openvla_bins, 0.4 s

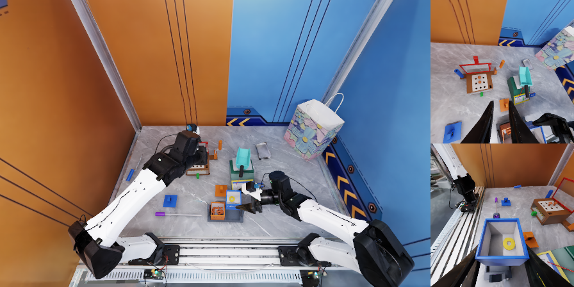R 100 235 757, -92 18 34, 8 -77 63, 62. L -56 32 721, 30 -16 94, 95 -1 -30, 23. Camera 879, 0 -64 -76

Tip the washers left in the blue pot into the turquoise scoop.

166 56 136 163 192 131 57 128 128 128 129 129 129 65
